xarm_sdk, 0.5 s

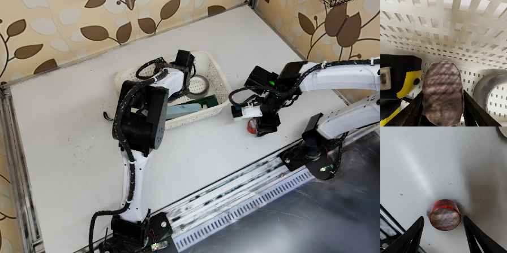R 150 -198 25, 5 14 -99, 91 -42 -1, 70. L 408 19 27, 50 5 -86, 6 -100 -2, 59. Camera -167 217 811, 45 -23 -86, -45 -89 0
right.set_servo_cartesian([149.6, -198.2, 25.2, -179.2, -8.7, 65.2])
right.set_gripper_position(645)
left.set_servo_cartesian([407.5, 18.8, 27.4, -178.7, -30.3, 2.6])
left.set_gripper_position(547)

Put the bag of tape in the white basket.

right.set_servo_cartesian([156.7, -192.6, 25.2, -180.5, -9.7, 64.9])
right.set_gripper_position(624)
left.set_servo_cartesian([406.5, 15.3, 26.6, -180.5, -30.2, 1.9])
left.set_gripper_position(403)
